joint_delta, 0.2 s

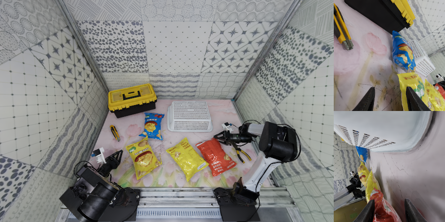R joints -24 117 64 -55 -63 -26, 323 -279 50, 21 87 -44, -4 -44 -90, 43. L joints 60 72 5 7 76 11, 216 352 74, 90 -38 -21, -11 -68 73, 48. Camera -41 61 799, 63 0 -78, 0 -100 0

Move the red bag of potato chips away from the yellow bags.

R506515502497484522494 L500500500500500500501
